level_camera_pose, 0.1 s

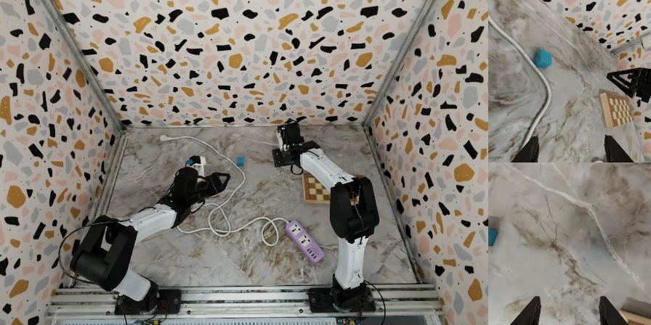R 143 856 612, -11 84 53, 98 -1 22, 53. L -86 830 499, 60 43 67, 67 -73 -12, 59. Camera 964, -1 82 57, 100 1 0
R536714403489584553598499522053 L478707375560543567567427488059

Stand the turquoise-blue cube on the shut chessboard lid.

R528712408494580560599499511054 L470704371556541572571431484058
